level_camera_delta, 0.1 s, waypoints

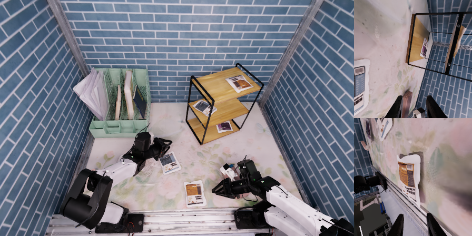R 201 833 256, -79 61 0, 61 79 -1, 31. L -24 766 464, 69 44 58, 32 -90 30, 29. Camera 898, 2 77 64, 100 -2 0

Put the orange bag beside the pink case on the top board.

R493491505499501507499 L501500500500501500501
